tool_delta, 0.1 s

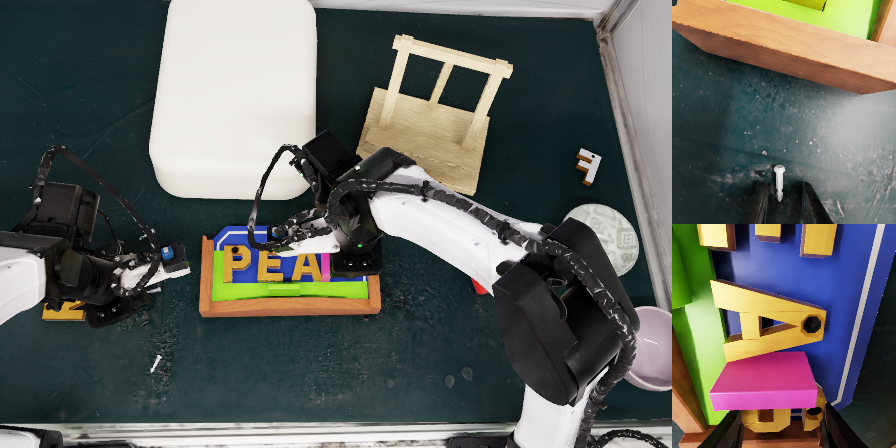R 75 816 292, -2 100 2, -4 -3 100, 53. L -216 846 238, 38 92 12, 29 0 -96, 26. Camera 860, 6 92 38, 100 -7 0

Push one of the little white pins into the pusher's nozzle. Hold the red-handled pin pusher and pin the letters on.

R499497506503498500458 L502497499501499501499
